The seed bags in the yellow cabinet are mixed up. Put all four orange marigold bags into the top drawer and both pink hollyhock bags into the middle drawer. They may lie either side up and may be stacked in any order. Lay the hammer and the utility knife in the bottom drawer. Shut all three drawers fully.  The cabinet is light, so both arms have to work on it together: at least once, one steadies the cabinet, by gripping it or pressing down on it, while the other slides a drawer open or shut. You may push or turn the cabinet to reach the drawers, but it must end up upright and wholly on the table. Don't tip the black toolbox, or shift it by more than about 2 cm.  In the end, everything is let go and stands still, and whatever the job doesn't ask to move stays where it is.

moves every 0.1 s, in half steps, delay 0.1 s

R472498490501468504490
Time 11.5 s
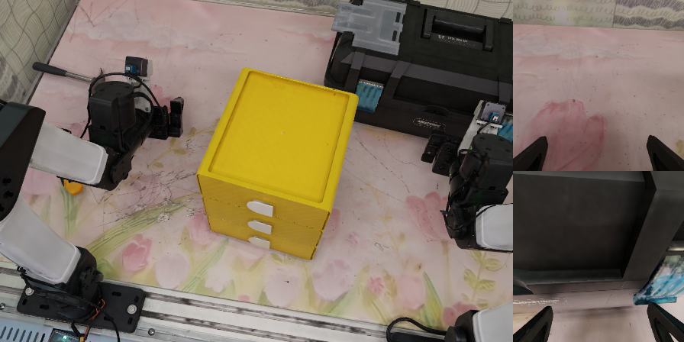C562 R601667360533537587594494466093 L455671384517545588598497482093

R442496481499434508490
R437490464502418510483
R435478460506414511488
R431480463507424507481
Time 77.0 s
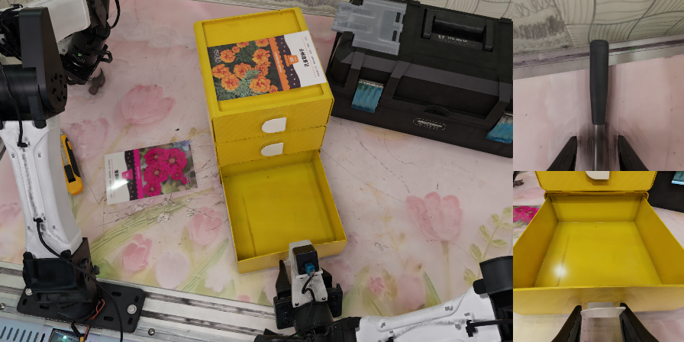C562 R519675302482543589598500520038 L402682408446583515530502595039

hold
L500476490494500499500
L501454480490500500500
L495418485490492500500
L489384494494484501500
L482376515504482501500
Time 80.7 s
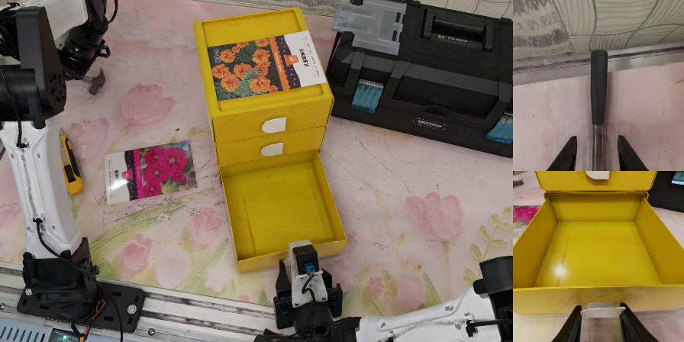C562 R519675302482543589598500520038 L401679408445582515529502596039

L510518500499504496500
L512518498497504496500
L512518496497504496500
L510516496497504496500
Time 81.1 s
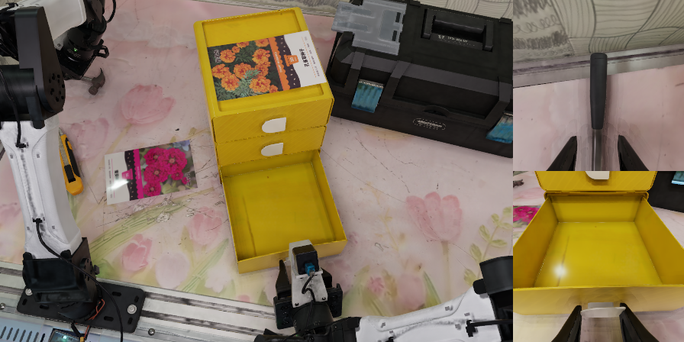C562 R519675302482543589598500520038 L401679408445582516529501596039

L508512497
L504506501
L502502502
hold
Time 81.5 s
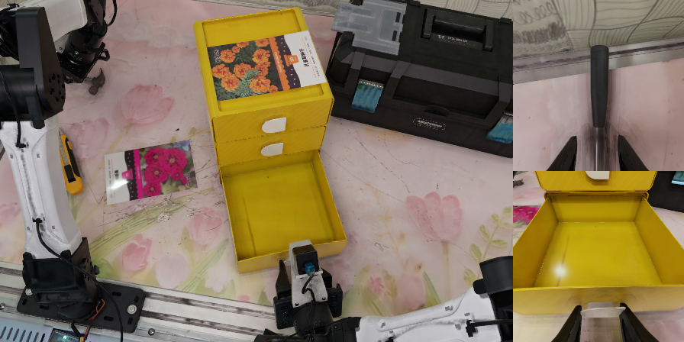C562 R519675302482543589598500520038 L401681408447583515531502595039

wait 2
L500478486494500499500
L502454473488500500500
L498414478488492500500
L494374489492482501500
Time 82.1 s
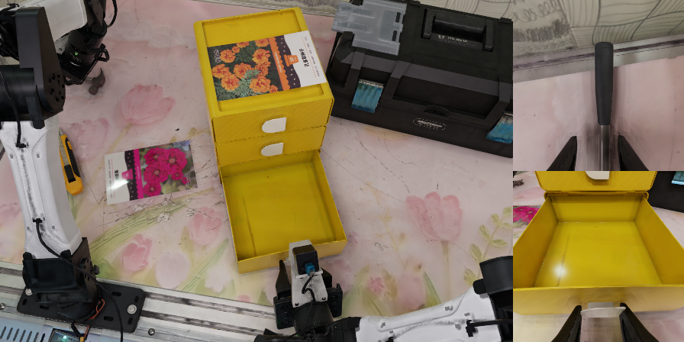C562 R519675302482543589598500520038 L401681406447584514531504595039

L489362518506478501500
L487390522509478503500
L490452500496484503500
L495494483488490502500
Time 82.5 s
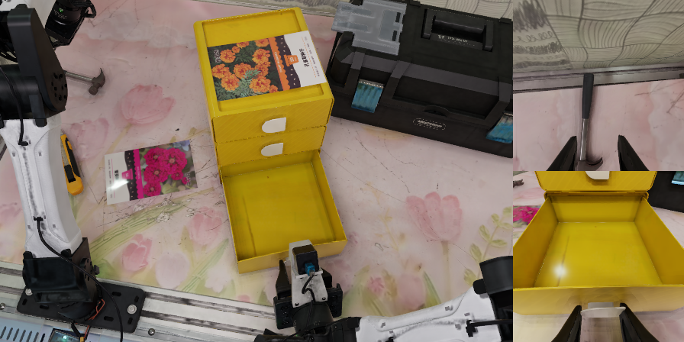C562 R519675302482543589598500520038 L401659413447583517524496597039

L496508472486494502500
L495498481492494503500
L494492489497496505500
L494492491
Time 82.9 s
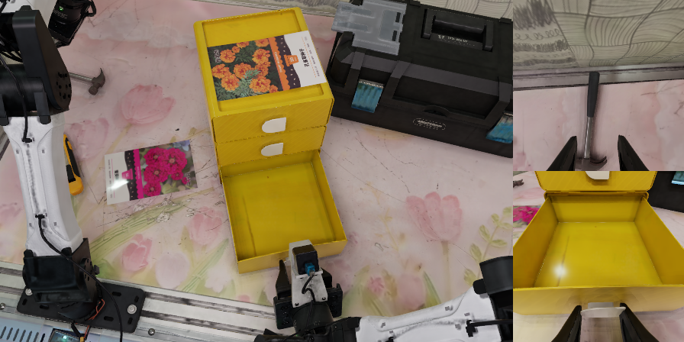C562 R519675302482543589598500520038 L401660411447584511522501598039

L493492495
L494492499
L496492501
L498496502
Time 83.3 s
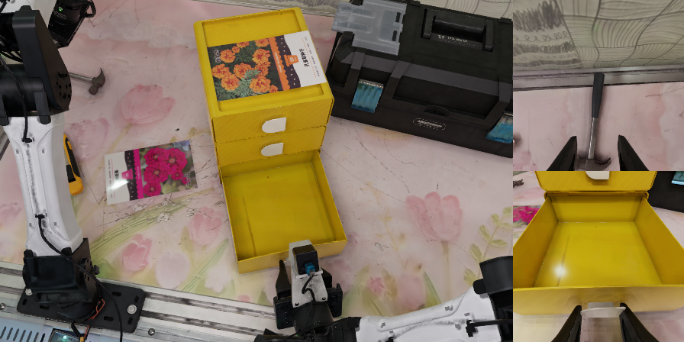C562 R519675302482543589598500520038 L400659410445583510521502598039

hold
hold
hold
L514524510508506499500
L527548516514512500500
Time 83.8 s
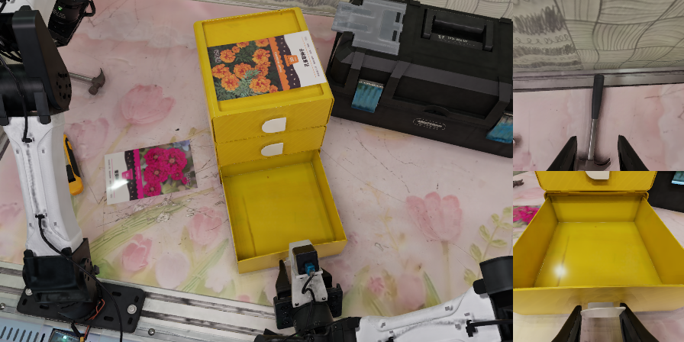C562 R519675302482543589598500520038 L400659410445583510520502598039

L537572504512518498500
L545562505514524498500
L529534516518518497500
L508518525520512497500
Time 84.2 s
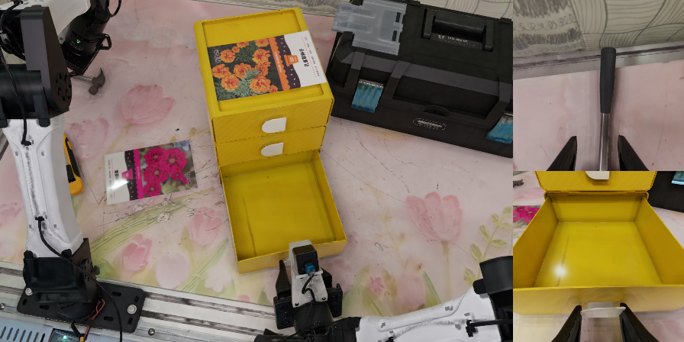C562 R519675302482543589598500520038 L403675406445583508525508596039

L490514526518506497500
L482520517510504496500
L484512511508504497500
L487506508505502495500
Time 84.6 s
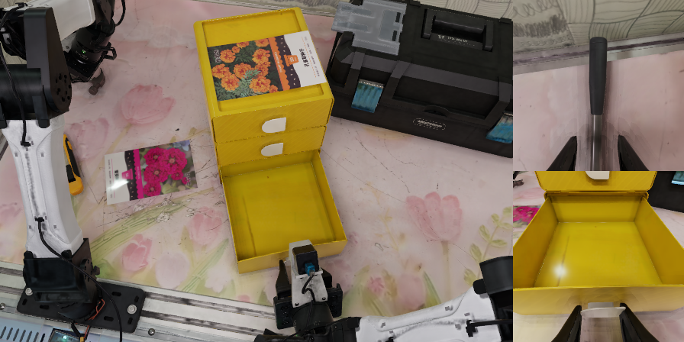C562 R519675302482543589598500520038 L403681408445582514529503596039

L496506503503504495500
L502504502501504496500
L504504501501504496500
L504504499501504494500
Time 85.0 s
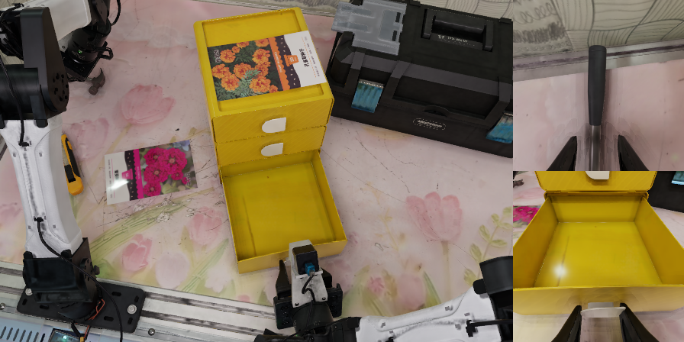C562 R519675302482543589598500520038 L402681408445582515529502596039

L504502499
hold
L500492502
L500490502
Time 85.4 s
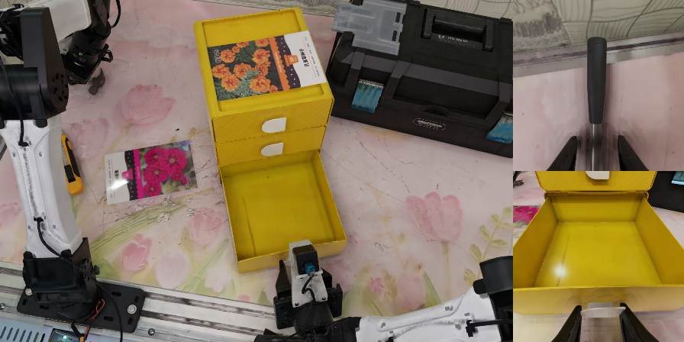C562 R519675302482543589598500520038 L402683408447584515530502595039

L500490502
L498488502
L498488502
L498490502
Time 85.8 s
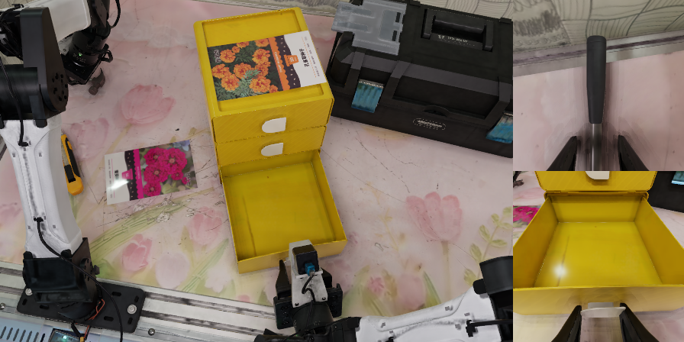C562 R519675302482543589598500520038 L403683408448584515531502595039

L498492502
L500496500
L500498500
hold
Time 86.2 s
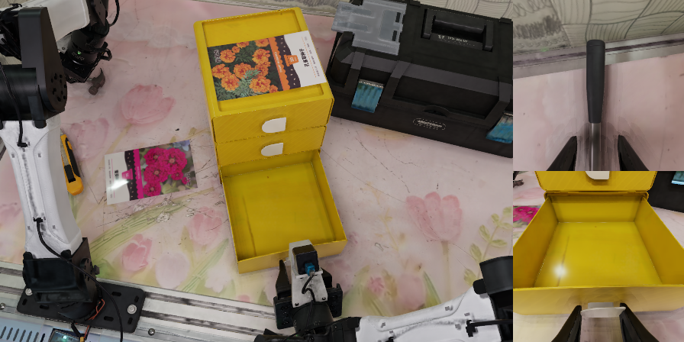C562 R519675302482543589598500520038 L402682408448584516531501595039

hold
hold
L500500500500500502460
L500500500500500502460
L500500500500500502482
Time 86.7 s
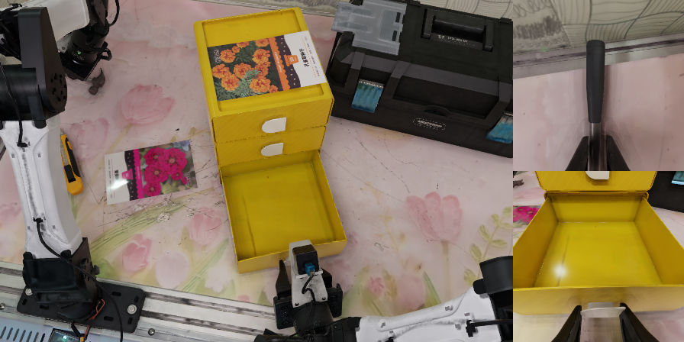C562 R519675302482543589598500520038 L402682408447584516531501595014

L500500500500500502491
L500500500500500500491
L500502500498500500491
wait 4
L505472491496498501490
L511442482492498501490
L522406484498498500490
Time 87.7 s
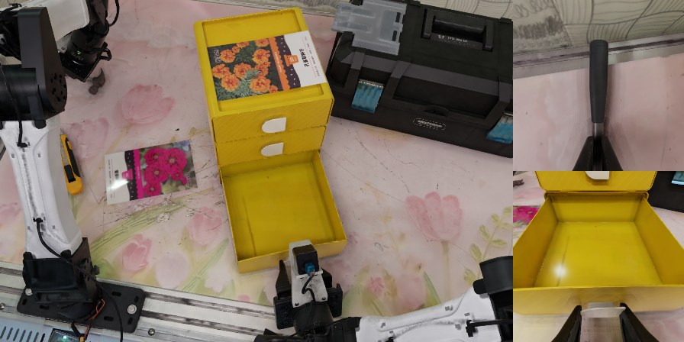C562 R519675302482543589598500520038 L402681407448584514530503595010

L529378493506500501490
L545382491513532504490
L556396483515564508490
L561432450508582511490
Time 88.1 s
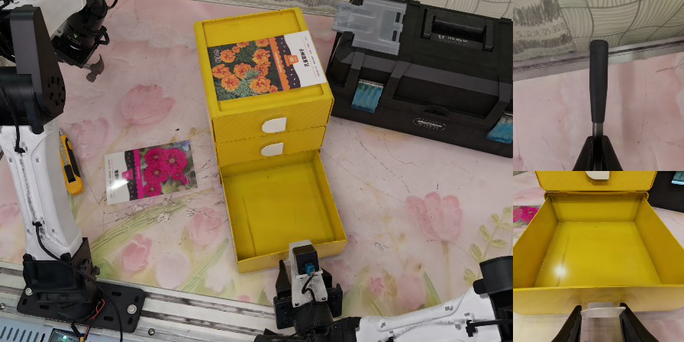C562 R519675302482543589598500520038 L407668405448584519536502593010

L565460441506590511490
L571478440506592509490
L577484439507594507490
L579482439507594505490
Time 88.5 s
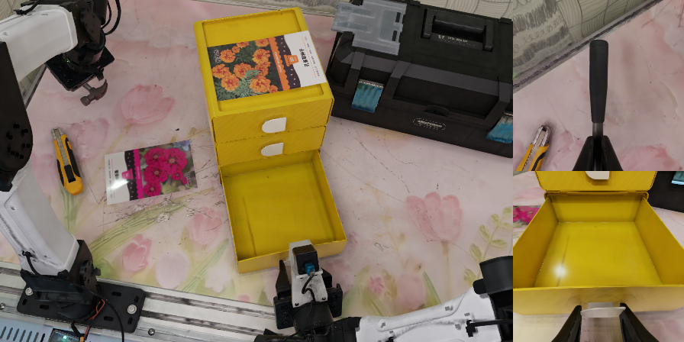C562 R519675302482543589598500520038 L416663388456583535570507571010

L581480438507594505490
L581480438509594505490
L583484436509596505490
L584488430507596503490
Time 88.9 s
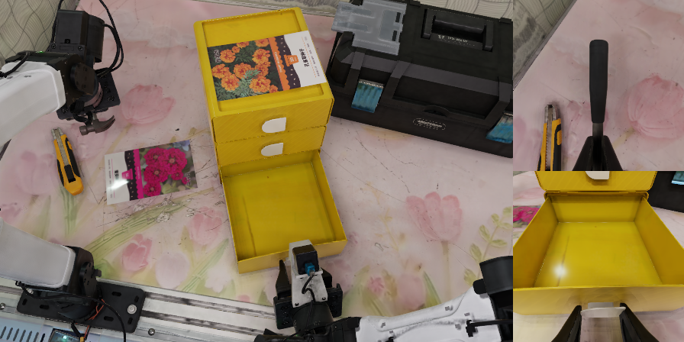C562 R519675302482543589598500520038 L426662373473582550593509534010

L585490425505596503490
L587490421502596502490
L585496411500596502490
L584500405498596502490
